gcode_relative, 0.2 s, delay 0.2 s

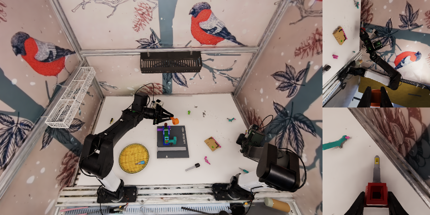R 298 -477 50, 66 -41 -63, -53 -85 0, 30. L 318 13 275, -6 -98 -20, 16 -20 97, 14. Camera -119 63 883, 64 0 -77, -2 -100 -1

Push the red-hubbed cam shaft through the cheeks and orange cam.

T1 G91 G1 X0.0 Y0.0 Z0.0 A0.0 B0.0 C0.0 S0.0
T2 G91 G1 X3.4 Y7.2 Z-6.7 A1.2 B-7.1 C-2.2 S0.0
